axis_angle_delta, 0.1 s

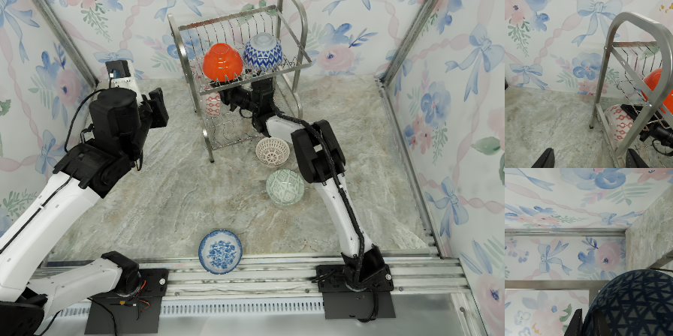R 583 86 150, 51 86 2, 0 2 -100, 10. L 357 206 349, 96 1 -27, 5 -99 12, 53. Camera -105 -19 836, 48 -2 -88, -2 -100 1

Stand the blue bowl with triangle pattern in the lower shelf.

right position: -0.7 0.0 0.4; rotation: -0.53 -0.83 -0.19 9.8; gripper: 0.0
left gripper: 5.4
